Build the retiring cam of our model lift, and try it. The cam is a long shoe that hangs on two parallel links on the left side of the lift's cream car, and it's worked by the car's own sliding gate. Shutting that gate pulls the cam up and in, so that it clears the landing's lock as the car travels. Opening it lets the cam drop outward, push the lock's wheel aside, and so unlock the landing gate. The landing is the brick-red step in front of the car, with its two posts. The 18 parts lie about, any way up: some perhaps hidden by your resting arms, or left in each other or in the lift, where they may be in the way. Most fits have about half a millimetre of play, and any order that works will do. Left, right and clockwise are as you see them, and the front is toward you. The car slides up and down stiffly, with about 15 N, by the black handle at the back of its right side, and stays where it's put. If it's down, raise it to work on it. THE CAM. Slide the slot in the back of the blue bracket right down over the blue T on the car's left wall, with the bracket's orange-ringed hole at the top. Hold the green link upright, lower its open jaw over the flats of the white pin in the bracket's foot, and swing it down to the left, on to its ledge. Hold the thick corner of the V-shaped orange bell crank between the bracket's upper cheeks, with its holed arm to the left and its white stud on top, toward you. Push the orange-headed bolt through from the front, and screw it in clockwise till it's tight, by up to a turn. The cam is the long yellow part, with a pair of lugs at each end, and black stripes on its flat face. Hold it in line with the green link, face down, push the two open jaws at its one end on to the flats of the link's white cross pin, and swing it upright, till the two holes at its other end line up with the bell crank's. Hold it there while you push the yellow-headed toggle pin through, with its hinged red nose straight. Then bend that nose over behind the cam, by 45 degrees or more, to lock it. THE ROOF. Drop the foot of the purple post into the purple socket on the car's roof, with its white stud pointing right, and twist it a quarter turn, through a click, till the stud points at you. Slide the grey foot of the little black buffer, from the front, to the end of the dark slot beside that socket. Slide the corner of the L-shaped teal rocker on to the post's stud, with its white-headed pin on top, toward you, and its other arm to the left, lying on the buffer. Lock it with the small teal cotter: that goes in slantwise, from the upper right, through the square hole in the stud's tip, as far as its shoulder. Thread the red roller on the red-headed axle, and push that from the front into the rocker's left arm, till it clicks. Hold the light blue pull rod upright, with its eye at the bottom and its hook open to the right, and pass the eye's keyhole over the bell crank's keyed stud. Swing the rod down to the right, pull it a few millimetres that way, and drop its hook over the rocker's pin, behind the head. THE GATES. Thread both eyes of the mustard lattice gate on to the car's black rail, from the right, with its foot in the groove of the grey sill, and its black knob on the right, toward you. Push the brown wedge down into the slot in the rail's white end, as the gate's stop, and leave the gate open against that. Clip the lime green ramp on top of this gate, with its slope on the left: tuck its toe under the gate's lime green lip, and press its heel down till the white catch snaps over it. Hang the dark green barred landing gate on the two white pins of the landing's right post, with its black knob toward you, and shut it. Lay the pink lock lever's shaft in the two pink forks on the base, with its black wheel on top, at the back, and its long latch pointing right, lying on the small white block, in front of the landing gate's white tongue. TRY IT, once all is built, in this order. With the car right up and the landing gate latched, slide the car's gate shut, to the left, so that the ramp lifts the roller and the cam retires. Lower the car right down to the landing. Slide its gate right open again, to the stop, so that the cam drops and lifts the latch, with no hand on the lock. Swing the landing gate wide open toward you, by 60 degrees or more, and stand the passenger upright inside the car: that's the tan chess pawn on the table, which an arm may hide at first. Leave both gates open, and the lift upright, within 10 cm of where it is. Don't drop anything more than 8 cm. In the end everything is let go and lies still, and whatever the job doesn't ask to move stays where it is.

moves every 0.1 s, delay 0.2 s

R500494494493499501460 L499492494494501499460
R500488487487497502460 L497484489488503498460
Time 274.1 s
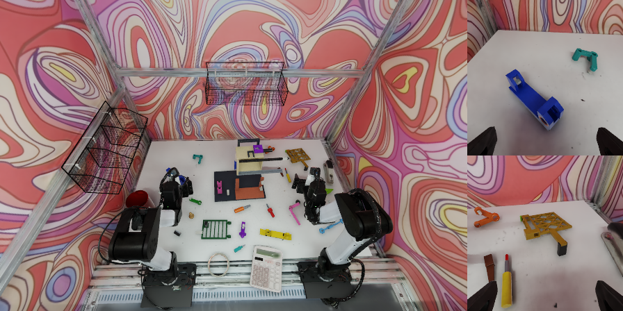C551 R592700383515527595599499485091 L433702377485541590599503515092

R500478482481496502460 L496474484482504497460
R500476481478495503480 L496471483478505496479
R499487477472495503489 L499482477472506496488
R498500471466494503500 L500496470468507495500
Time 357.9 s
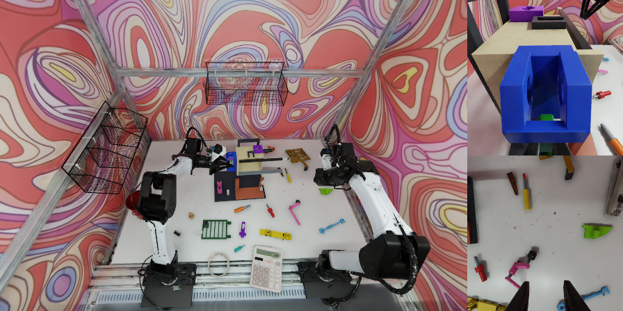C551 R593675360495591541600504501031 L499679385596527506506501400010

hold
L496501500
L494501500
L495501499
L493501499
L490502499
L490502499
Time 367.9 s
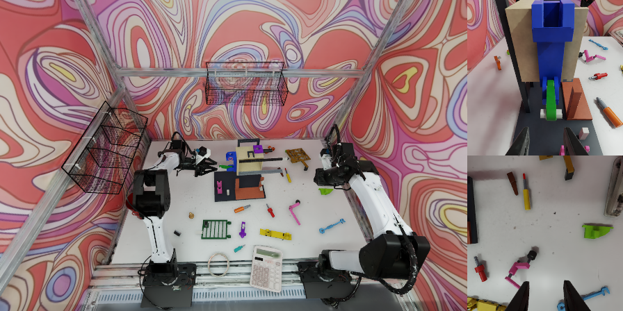C551 R593675360495591541600504501031 L481683384596528508508501400031

L492497496
L491497497
L491497497
L494498497
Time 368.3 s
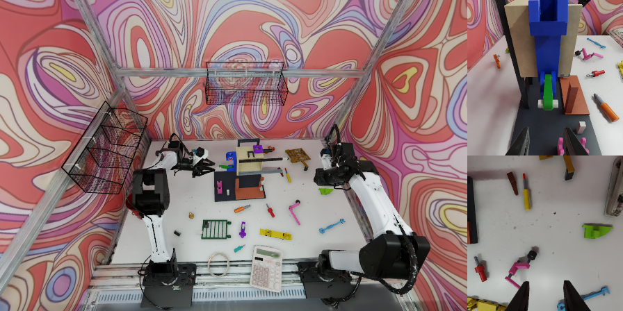C551 R593675360495591541600504501031 L479683384596528507507502400031

L497498497
L500498497
L501497498
L500497498
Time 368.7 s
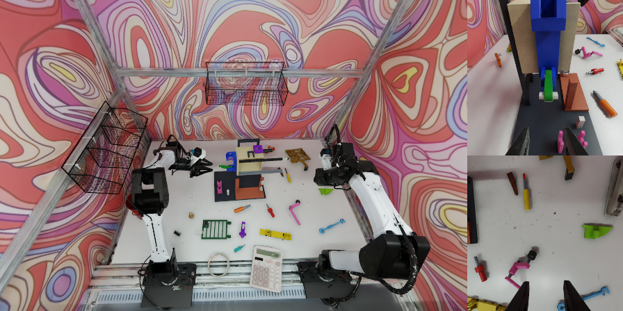C551 R593675360495591541600504501031 L477684383596529507507502400031

L501497498
L500497499
hold
hold
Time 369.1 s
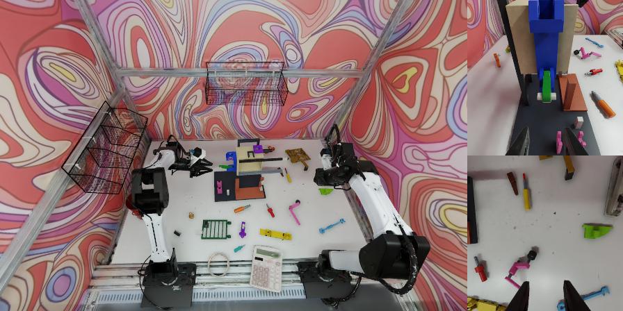C551 R593675360495591541600504501031 L477683383596528507507501400031

hold
hold
hold
R493500500503494498508
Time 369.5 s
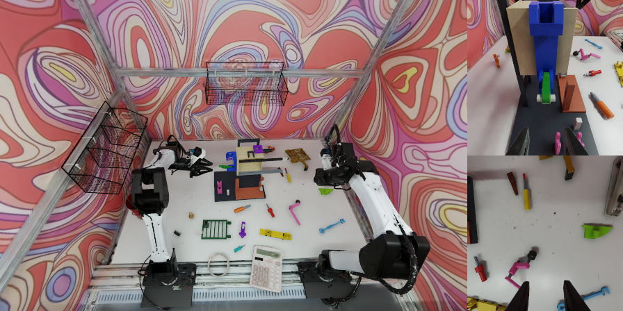C551 R593675360495591541600504501031 L477682383596528506506500400031

R487500499505487496508
R480500498507481494505
R478497498509477493500
R474496498508475494500
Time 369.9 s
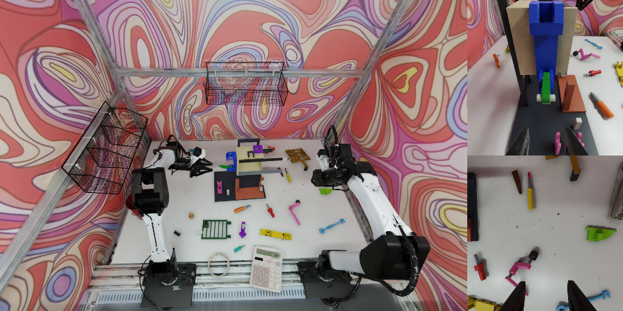C551 R589677360494590542599502511038 L477683383596528506506500400031

R472497498506474494500
R467499496502474495500
R464501494499473495500
R463502492495474496500
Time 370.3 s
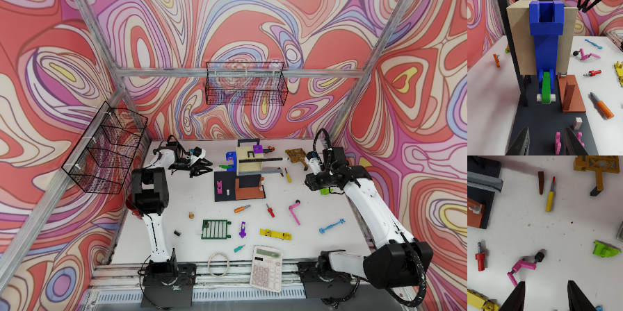C551 R581676359488588545593494535039 L477683383596528506507500400031

R463504491492474496500
R462504490490475496500
R462505487489475496500
R462507485488476495500
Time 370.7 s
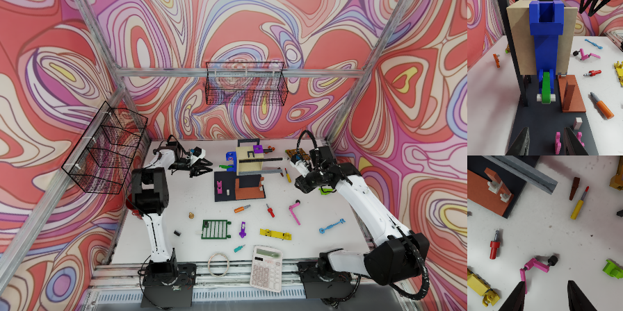C551 R568677357482591537580492559039 L477683383596528506507500400031

R464508485487476495500
R464511485487476494500
R465512485488476494500
R465515485490476494500
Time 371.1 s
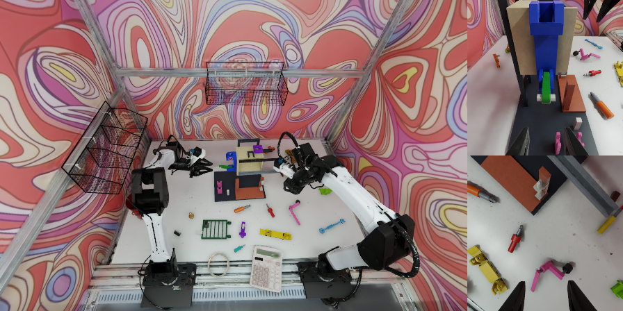C551 R556680354480595522562495578039 L477683383596528506507500400031

R465516486491475494500
R466519489493475494500
R465520492495474494500
R466523494498474494500
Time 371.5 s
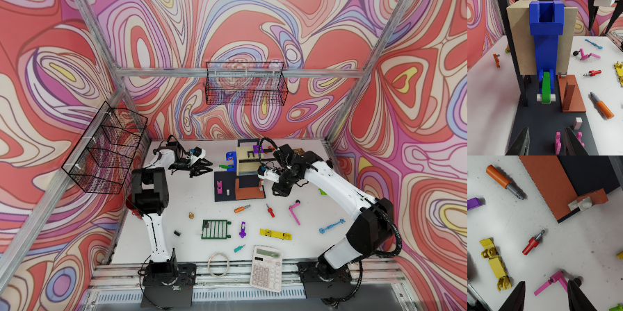C551 R544685351482598510540498592039 L477683383596528506507500400031

R465524497500474495500
R465525501502474495500
R464525504503475495500
R474518505503482497500
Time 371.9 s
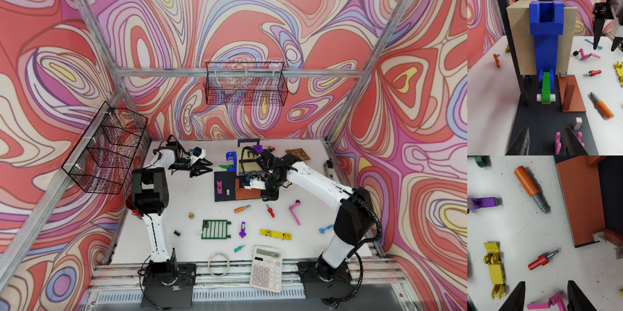C551 R532693348486599503514499599039 L477683383596528506507500400031

R474518503502483496500
R473519502502482495500
R474519502501483495500
R474523498500483494500
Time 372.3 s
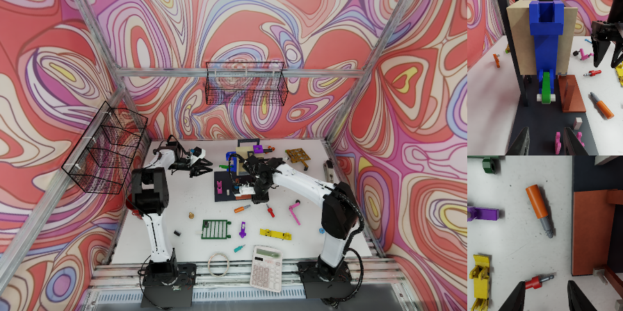C551 R524698349487599504497496600039 L477683383596528506507500400031

R478521497499486494500
R479519497499487494500
R482518496499489494500
R490514496498492495500
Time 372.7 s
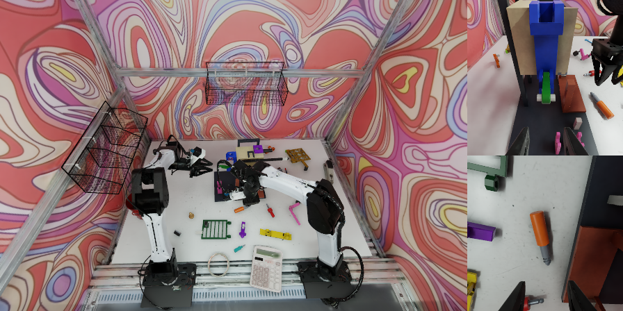C551 R514705349491600503479495598039 L477683383596528506507500400031

R494512497498494495500
R496511497498494495500
R495511496497495495500
R496512494497495495500
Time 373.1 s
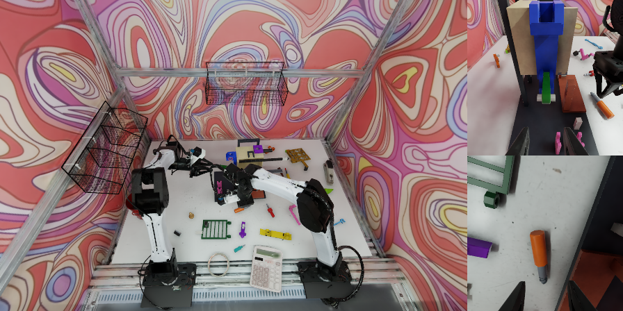C551 R509708349492600504472494596039 L477683383596528506507500400031

R497512493497495495500
R499511493497495494500
R498511494497496495500
R499509495497497495500
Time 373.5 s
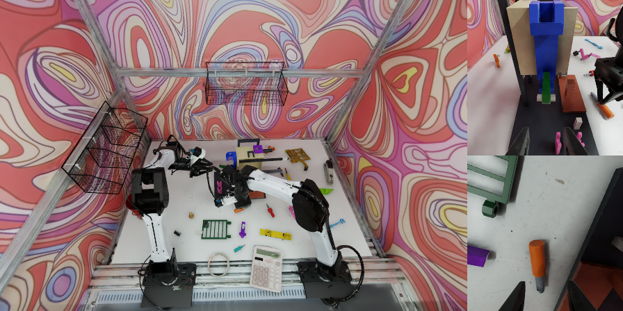C551 R507710348494600503467495594039 L477683383596528506507500400031

R503508495496498495500
R504507496497498495500
R505506496497499496500
R505506495497499496500
